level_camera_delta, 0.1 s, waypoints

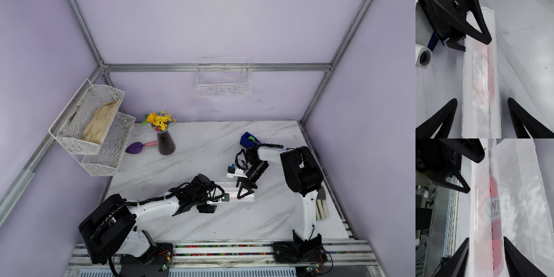R 145 839 366, -58 61 -54, -2 65 76, 55. L 29 814 343, 55 75 37, 1 43 -90, 84. Camera 882, 0 77 64, 100 0 0

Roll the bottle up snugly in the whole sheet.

R504506500500497496491 L520510510501499500501
